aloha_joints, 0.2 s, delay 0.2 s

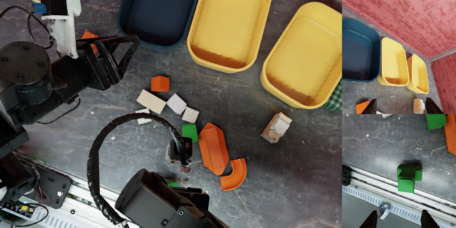R joints 73 86 79 -67 -1 57, 93 0 172, 7 24 -97, 28 -94 -21, 49. L joints -25 53 41 -9 0 -49, 308 160 247, 84 -40 -36, -3 -71 70, 58. Camera 154 22 743, 14 4 -99, 36 -93 2
[-0.433, 0.925, 0.712, -0.150, 0.003, -0.863, 0.61, 1.269, 1.508, 1.374, -1.176, -0.012, 1.001, 0.52]

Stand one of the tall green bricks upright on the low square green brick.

[-0.433, 0.925, 0.712, -0.150, 0.003, -0.863, 0.62, 1.270, 1.478, 1.399, -1.168, -0.012, 1.002, 0.52]
